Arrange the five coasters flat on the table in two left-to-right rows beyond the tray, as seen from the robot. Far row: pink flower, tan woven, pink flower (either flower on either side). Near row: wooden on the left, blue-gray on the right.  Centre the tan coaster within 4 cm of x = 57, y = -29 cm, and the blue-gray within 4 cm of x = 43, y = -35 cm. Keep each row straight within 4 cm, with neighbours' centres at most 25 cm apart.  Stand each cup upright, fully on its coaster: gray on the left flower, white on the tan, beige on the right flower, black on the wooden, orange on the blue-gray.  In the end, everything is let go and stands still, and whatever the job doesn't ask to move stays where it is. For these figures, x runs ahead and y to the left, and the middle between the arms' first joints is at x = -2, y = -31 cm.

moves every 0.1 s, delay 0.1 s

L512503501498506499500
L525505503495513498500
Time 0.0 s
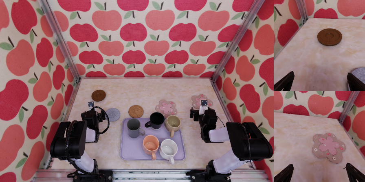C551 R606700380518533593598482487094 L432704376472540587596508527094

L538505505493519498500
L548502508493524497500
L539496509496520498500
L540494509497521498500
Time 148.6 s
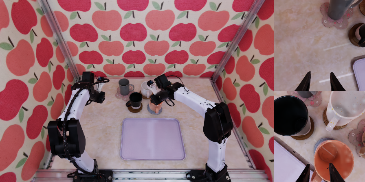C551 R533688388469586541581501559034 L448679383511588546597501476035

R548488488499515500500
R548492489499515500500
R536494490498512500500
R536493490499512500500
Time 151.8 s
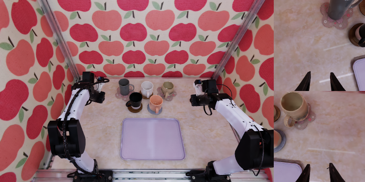C551 R590682382495581559600501508034 L448679383511588546597501476035

R501505494497501500500
R501504496
R500502498
hold
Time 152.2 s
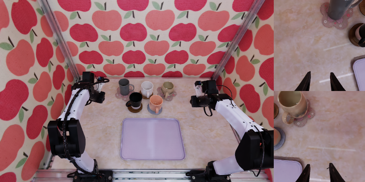C551 R590683380495582556600501507034 L448679383511588546597501476035

hold
hold
hold
hold
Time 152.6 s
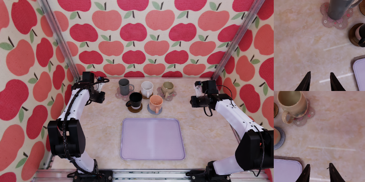C551 R590683380495582556600501507034 L448679383511588546597501476035

hold
hold
hold
hold
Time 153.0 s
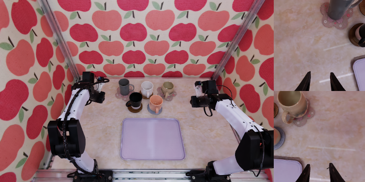C551 R590683380495582556600501507034 L448679383511588546597501476035

hold
hold
hold
hold
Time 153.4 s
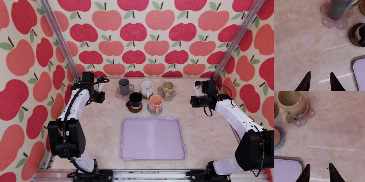C551 R590683380495582556600501507034 L448679383511588546597501476035

done
